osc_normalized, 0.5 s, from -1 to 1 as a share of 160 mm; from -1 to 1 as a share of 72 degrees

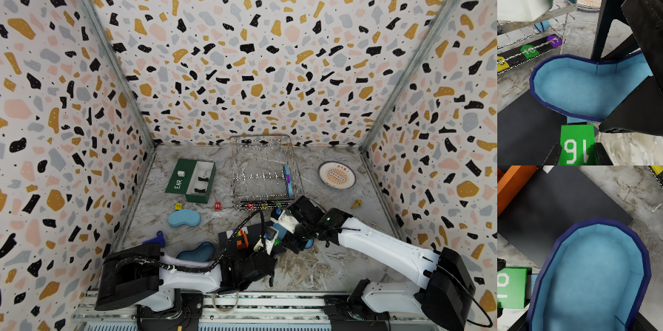R 200 -88 111, 22 30 -93, 83 -55 2, 68. L 165 -28 112, 68 -57 -47, -59 -80 13, 24. Camera -110 67 870, 64 -1 -77, 1 -100 2

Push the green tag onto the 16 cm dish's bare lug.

[0.000, 0.003, -0.002, 0.000, -0.002, -0.001, -0.17, -0.003, -0.002, -0.001, 0.000, 0.000, 0.000, 0.71]
